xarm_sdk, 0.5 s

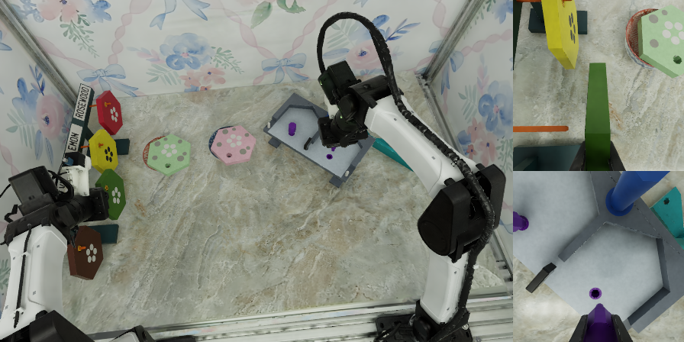R 437 -170 153, 27 -3 -96, 5 -100 4, 19. L 346 401 143, 61 -8 -79, -3 -100 8, 15. Camera 3 52 853, 47 -2 -88, -9 -100 -2
right.set_servo_cartesian([437.5, -170.0, 153.5, 177.4, -15.5, 3.8])
right.set_gripper_position(179)
left.set_servo_cartesian([346.0, 401.1, 143.1, 174.2, -37.5, 1.6])
left.set_gripper_position(138)

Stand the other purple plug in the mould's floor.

right.set_servo_cartesian([436.5, -168.1, 142.8, 177.4, -15.6, 3.7])
right.set_gripper_position(0)
left.set_servo_cartesian([344.8, 408.6, 138.0, 174.1, -37.2, 2.2])
left.set_gripper_position(0)
